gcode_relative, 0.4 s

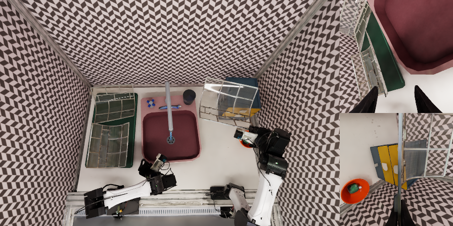R 309 -371 318, 76 1 -65, 64 -17 75, 1. L 167 157 150, 66 32 -68, -38 -65 -66, 51. Camera 89 27 1150, 35 0 -94, -1 -100 0

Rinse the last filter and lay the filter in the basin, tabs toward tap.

T1 G91 G1 X-34.0 Y27.0 Z-13.5 A0.1 B3.2 C2.3 S0.0
T2 G91 G1 X-9.0 Y-12.1 Z15.8 A-0.9 B1.4 C-7.8 S51.5
